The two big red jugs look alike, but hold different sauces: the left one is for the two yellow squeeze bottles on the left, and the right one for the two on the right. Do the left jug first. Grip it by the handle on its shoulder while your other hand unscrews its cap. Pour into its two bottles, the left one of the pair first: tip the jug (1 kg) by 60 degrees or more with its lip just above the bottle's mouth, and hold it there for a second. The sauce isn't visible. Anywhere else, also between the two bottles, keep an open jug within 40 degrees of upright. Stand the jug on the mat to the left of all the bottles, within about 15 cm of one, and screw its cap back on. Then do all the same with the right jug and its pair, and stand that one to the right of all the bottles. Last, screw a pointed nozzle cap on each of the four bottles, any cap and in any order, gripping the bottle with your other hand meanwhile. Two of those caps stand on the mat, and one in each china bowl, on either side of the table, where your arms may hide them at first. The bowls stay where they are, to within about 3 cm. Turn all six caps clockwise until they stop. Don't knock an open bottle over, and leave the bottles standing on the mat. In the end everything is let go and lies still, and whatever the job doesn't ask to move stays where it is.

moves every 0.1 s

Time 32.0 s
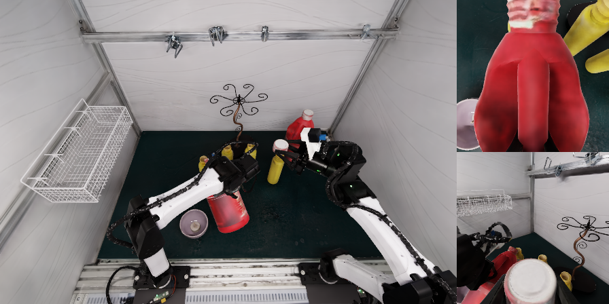C550 R544623358415500553553502585047 L495668352480584550591497542014

L490463505488499486490
L488463507491498488490
L485467508497496493490
L484471509500495496490
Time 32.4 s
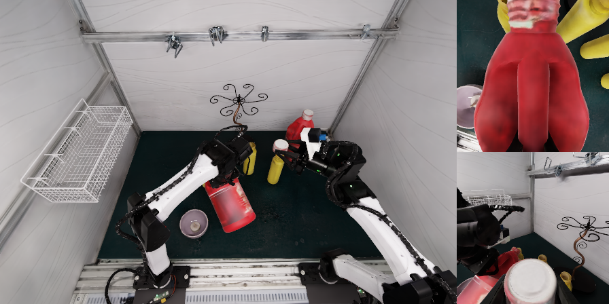C550 R544623358415500553553502585047 L496664353491593536590492542014

L483474508504495498490
L484474507506495499490
L484473507508495499490
L484472508508495499490
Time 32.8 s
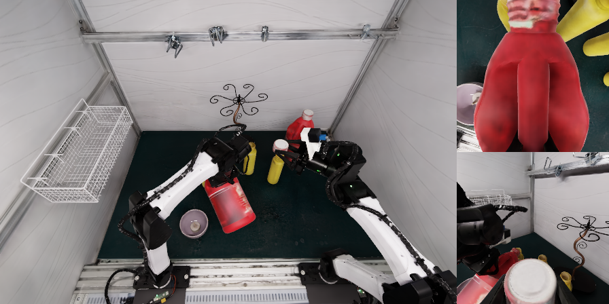C550 R544623358415500553553502585047 L496665353491594533590493543014

L484477508507495500490
L484482507506495502490
L485484507506496502490
L487485505506496502490
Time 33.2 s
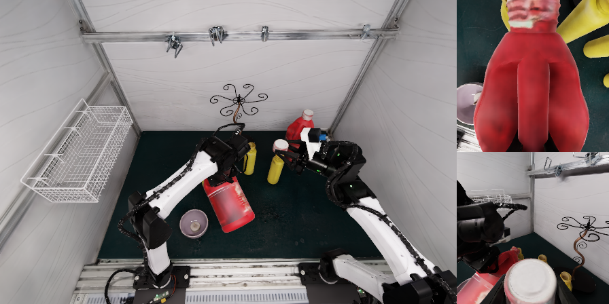C550 R544623358415500553553502585047 L495664354491594533590493543014

L487485505506496502490
L486485505505496502490
L486488504503496504490
L487490504502497505490
L487490505502497504490
